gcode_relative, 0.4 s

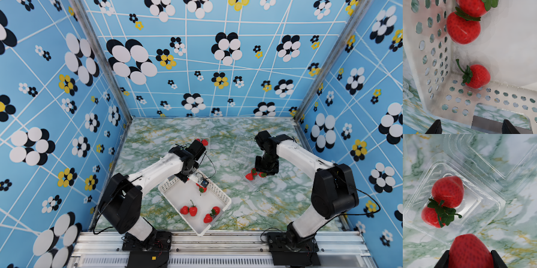R 280 -222 98, -2 -4 -100, -28 -96 4, 36. L 275 149 114, 28 7 -96, -78 59 -19, 56. Camera -117 71 885, 63 1 -77, 0 -100 -1

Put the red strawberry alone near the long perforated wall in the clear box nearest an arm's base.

T1 G91 G1 X-0.2 Y0.1 Z0.3 A0.2 B0.0 C0.0 S32.2
T2 G91 G1 X-0.7 Y0.3 Z0.8 A0.0 B0.0 C-0.2 S56.8
